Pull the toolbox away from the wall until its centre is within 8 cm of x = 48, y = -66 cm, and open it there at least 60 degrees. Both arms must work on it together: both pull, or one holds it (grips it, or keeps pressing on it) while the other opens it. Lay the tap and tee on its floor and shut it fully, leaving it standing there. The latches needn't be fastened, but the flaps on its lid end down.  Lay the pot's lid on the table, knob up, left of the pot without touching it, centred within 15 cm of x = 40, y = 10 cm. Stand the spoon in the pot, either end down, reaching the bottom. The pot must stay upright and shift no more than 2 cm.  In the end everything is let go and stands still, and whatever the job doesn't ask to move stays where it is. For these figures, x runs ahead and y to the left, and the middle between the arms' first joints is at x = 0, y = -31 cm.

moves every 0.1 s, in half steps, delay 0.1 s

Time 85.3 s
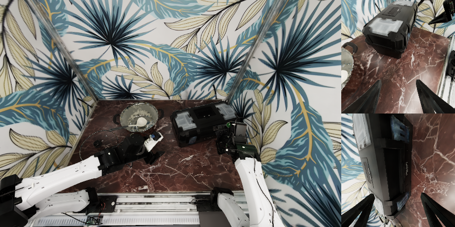C552 R564652335497575567521566427093 L488654318566558548558500419071

R501486504506500500500
R501496502
hold
hold
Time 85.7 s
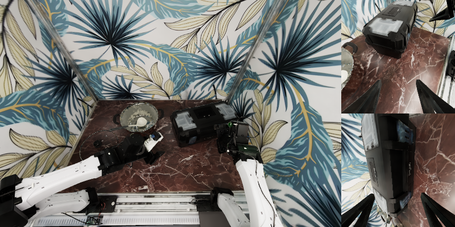C552 R564650335498573568521567429093 L488654318566558548558500419071

hold
hold
hold
hold
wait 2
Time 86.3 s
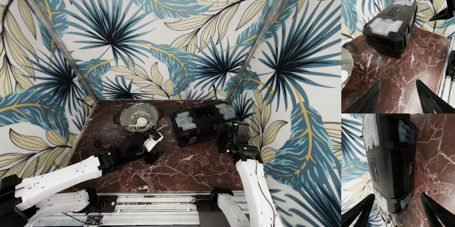C552 R564650336498572569521568429093 L488654318566558548558500419071

hold
hold
hold
hold
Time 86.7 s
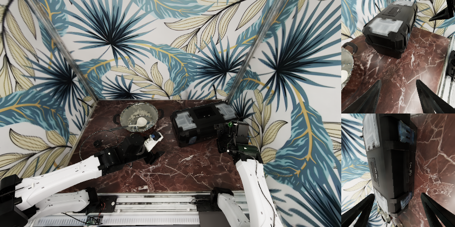C552 R564650336498572569521568429093 L488654318566558548558500419071

hold
hold
hold
hold
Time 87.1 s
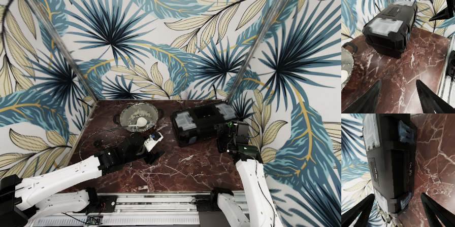C552 R564650336498572569521568429093 L488654318566558548558500419071

done
